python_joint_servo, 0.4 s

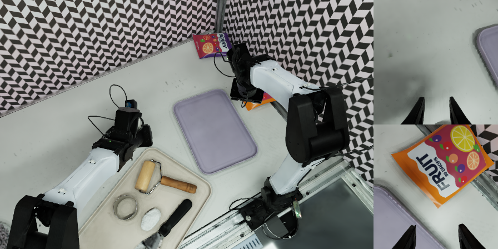R joints -12 95 68 -49 19 30, 327 -430 87, 13 -37 -92, -71 -68 17, 52. L joints -42 119 82 -13 -2 -18, 399 -54 54, 48 -41 -78, -46 -87 18, 32. Camera -3 -5 804, 42 -23 -88, -48 -87 -1
right.servo_j([-0.216, 1.658, 1.179, -0.857, 0.327, 0.519])
right.gripper.move(0.052)
left.servo_j([-0.738, 2.079, 1.439, -0.228, -0.037, -0.312])
left.gripper.move(0.032)

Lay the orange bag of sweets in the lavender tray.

right.servo_j([-0.201, 1.907, 1.463, -1.033, 0.415, 0.218])
right.gripper.move(0.060)
left.servo_j([-0.693, 1.906, 1.289, -0.115, 0.003, -0.264])
left.gripper.move(0.033)
